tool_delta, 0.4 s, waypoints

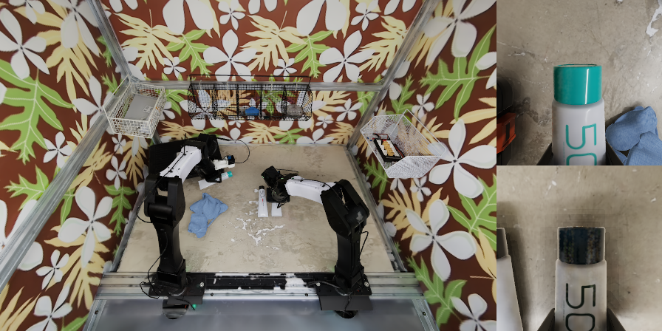R 139 863 489, 1 95 32, 100 -1 0, 34. L -134 771 543, 32 94 10, 35 -2 -94, 35. Camera 886, 1 78 63, 100 -1 0

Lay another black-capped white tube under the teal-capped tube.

R504499497501501500495 L500500500500500500496
